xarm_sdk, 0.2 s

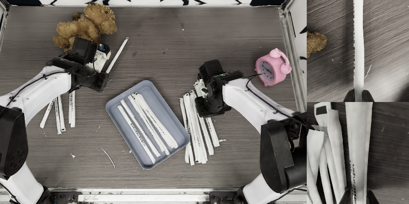R 294 -217 21, -1 0 -100, 23 -97 0, 16. L 406 156 39, 30 -17 -94, -42 -91 2, 7. Camera 52 -29 843, 32 0 -95, 0 -100 0
right.set_servo_cartesian([293.6, -216.8, 20.7, -179.8, 0.8, 13.4])
right.set_gripper_position(167)
left.set_servo_cartesian([405.8, 155.7, 39.0, 178.5, -20.2, -24.4])
left.set_gripper_position(70)

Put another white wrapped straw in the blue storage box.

right.set_servo_cartesian([293.5, -216.8, 20.7, -179.8, 0.8, 13.4])
right.set_gripper_position(155)
left.set_servo_cartesian([413.4, 154.7, 63.4, 179.9, -23.1, -23.9])
left.set_gripper_position(55)
